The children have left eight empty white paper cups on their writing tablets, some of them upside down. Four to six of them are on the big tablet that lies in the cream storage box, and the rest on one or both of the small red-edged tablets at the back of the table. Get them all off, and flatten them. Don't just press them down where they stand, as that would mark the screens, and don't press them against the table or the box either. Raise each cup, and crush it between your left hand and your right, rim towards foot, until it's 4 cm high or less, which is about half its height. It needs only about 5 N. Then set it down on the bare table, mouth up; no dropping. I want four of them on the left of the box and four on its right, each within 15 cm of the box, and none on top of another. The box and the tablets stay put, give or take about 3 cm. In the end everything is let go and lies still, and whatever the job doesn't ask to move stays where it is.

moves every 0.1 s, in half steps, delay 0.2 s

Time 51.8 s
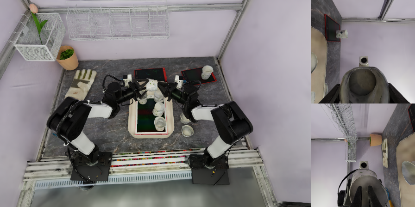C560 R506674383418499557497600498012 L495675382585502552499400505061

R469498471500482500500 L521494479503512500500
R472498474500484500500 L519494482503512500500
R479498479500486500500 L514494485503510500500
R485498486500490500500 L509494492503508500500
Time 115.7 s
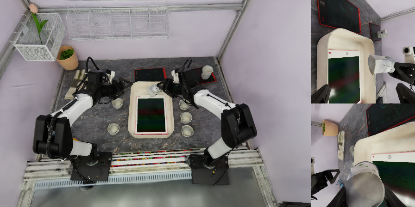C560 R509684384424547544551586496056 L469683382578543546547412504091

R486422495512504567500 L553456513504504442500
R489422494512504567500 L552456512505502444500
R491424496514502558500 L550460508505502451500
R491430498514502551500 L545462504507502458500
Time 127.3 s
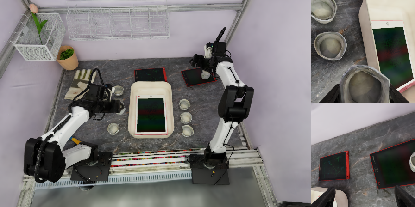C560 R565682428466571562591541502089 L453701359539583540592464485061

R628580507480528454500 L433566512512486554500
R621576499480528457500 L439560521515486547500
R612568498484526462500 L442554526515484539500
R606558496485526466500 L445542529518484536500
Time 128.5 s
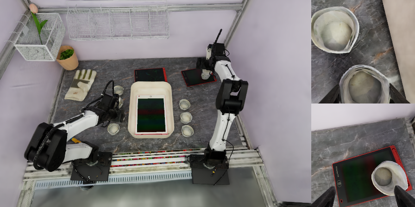C560 R580696438491578562599512498089 L451721357519589540597488480061

R579532482488524483500 L448510518511484521500
R576528480487524485500 L448506518511484521500
R574526479487524487500 L448504516511484521500
R574526476487524487500 L446504514509484522500
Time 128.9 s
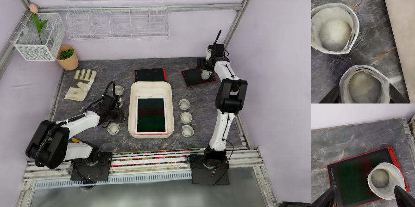C560 R581697439493578562599510498089 L451722357519589541597488480061

R573530473486524489500 L446506514509484522500
R565530474486522489500 L452504511507486520500
R545530477486518492500 L456504509505488519500
R520526480488510493500 L465504503503492515500
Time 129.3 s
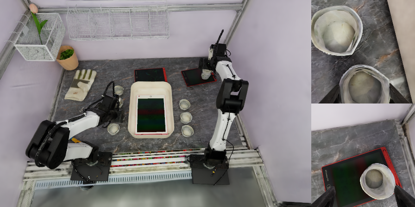C560 R588697438499578562599507492089 L449722358516589544598491483061

R505518486492506497500 L473502502503494512500
R499508492 L483502499501496508500
R496504495 L491502498
R496500499 L497502498
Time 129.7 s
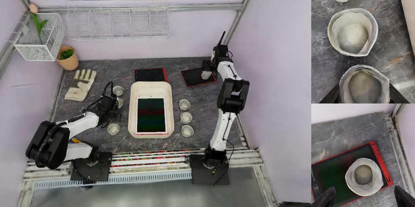C560 R591701436505581558599503487089 L445722359509588546599497486061

R497496500
R497496500
R499496502
R499494502
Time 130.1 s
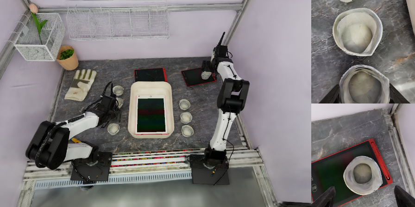C560 R592701435505582557599503486089 L444722359507588546599499486061

R498492503
R498492503
R498492503
R500492503
R501510516 L501500498498500499524
R501526528 L501500498498500499524
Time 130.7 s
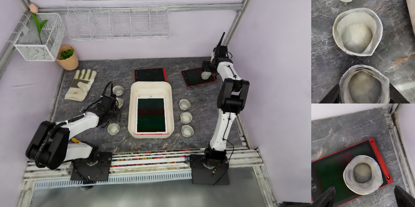C560 R592702435505582557599503486089 L444722359507588546599499486061

R500532533 L502482491500500500521
R501532531 L503468490502500497508
R502520527 L501456488
R501506528 L503456492
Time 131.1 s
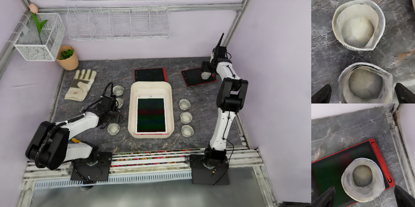C560 R592707437505583556599503486089 L443722357506590544599500486091

R501500528507500498500 L506460495
R501502526506500499500 L507464500
R500506520 L508464503
R498506519 L506464505507500498500
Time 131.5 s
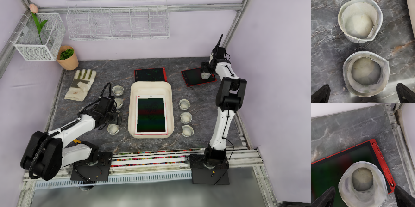C560 R592708439505582556599503486089 L442718354507590543599499486091

R498506519 L508462506507500498500
R499506522 L507460508507500498500
R500504520 L506466512507498498500
R499504517 L506472515508498496500
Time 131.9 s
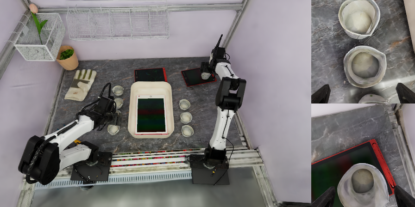C560 R592709440505583556599503486089 L442716352507590542599499486091

R498500516 L508476516508498496500
R499500514 L508476519510498497500
R499500514 L508476519510498497500
R499500514 L507476520510498497500
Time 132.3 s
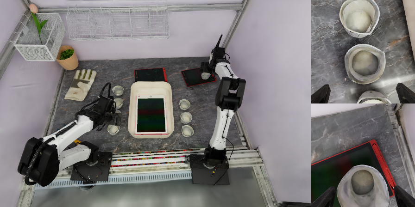C560 R592709440505583556599503486089 L442716351506591541599499486091

R497500513 L505478519510498497500
R498500509 L505484514507500498500
R496500505 L503490510
L502494507
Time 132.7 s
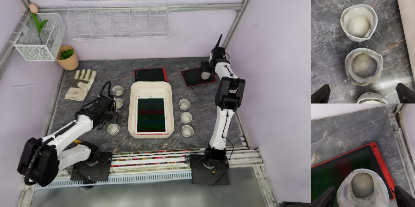C560 R592709442505582557599503486089 L443713353507589544599499486091

L501496506
hold
hold
hold
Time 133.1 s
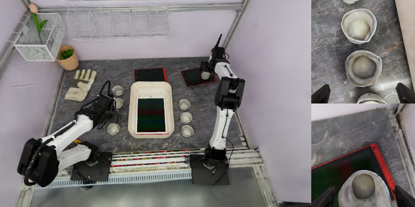C560 R592709442505581558599504487089 L443712353507589545599499486091

hold
hold
R501500498500500500468
R501500498500500500468
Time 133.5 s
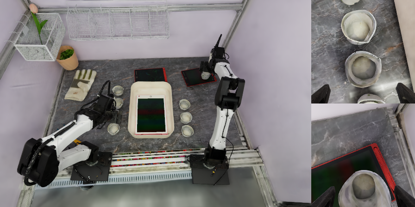C560 R592709442505582558599504487089 L443712354508589545599499486091

R501500498500500500484
hold
hold
hold
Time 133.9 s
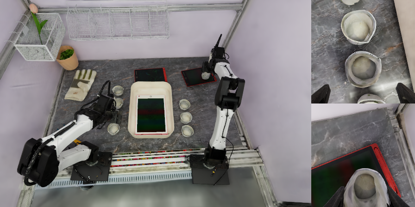C560 R592709442505581558599504487061 L443712354508589545599499486091

R493486492500500500506 L501488498499500494500
R487472487 L503474500498498489500
R468438473500500507500 L502442497497498478500
R448404460500500513500 L503420492494498468500
R433368446501498521500 L503404487492500461500
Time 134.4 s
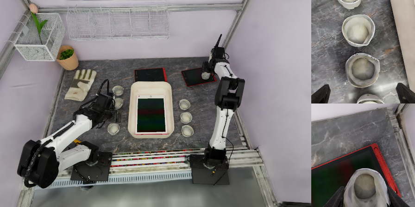C560 R591709442505582557599504486061 L443708355511587548599494487091

R429344441505498529500 L509402479487504457500
R424362435505498536500 L519416475482506454493
R422388431502498544500 L527428475479508451493
R416430426499498547500 L541458483479510451486
